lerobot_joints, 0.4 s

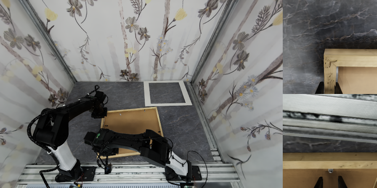R joints 75 127 105 -67 -1 -112, 106 113 44, -2 0 -100, -11 99 0, 17. L joints -14 108 71 -47 -2 -21, 355 227 28, 13 2 -99, 10 -100 0, 13. Camera -60 -60 803, 64 -1 -77, -1 -100 1
{"right_j1.pos": 74.6, "right_j2.pos": 127.1, "right_j3.pos": 104.7, "right_j4.pos": -67.1, "right_j5.pos": -1.0, "right_j6.pos": -111.6, "right_grip.pos": 19, "left_j1.pos": -13.8, "left_j2.pos": 107.5, "left_j3.pos": 70.7, "left_j4.pos": -46.6, "left_j5.pos": -1.8, "left_j6.pos": -20.5, "left_grip.pos": 14}

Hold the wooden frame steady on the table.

{"right_j1.pos": 74.6, "right_j2.pos": 126.3, "right_j3.pos": 105.5, "right_j4.pos": -66.4, "right_j5.pos": -0.2, "right_j6.pos": -66.1, "right_grip.pos": 17, "left_j1.pos": -14.1, "left_j2.pos": 107.5, "left_j3.pos": 70.7, "left_j4.pos": -46.4, "left_j5.pos": -1.8, "left_j6.pos": -20.2, "left_grip.pos": 0}
